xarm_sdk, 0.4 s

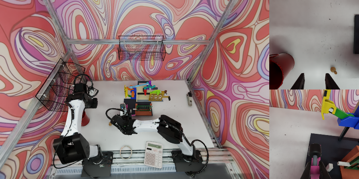R 312 127 116, 94 3 -33, 6 -100 8, 12. L 309 347 200, 40 -5 -91, -1 -100 5, 32. Camera -123 65 890, 64 -2 -77, -2 -100 1
right.set_servo_cartesian([312.2, 127.3, 116.2, 167.1, -70.1, 15.7])
right.set_gripper_position(109)
left.set_servo_cartesian([309.2, 346.9, 200.3, 176.9, -23.7, 0.8])
left.set_gripper_position(299)

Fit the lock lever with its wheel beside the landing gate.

right.set_servo_cartesian([331.4, 131.3, 121.1, 172.1, -75.0, 7.5])
right.set_gripper_position(0)
left.set_servo_cartesian([309.2, 346.8, 200.3, 176.9, -23.7, 0.8])
left.set_gripper_position(310)
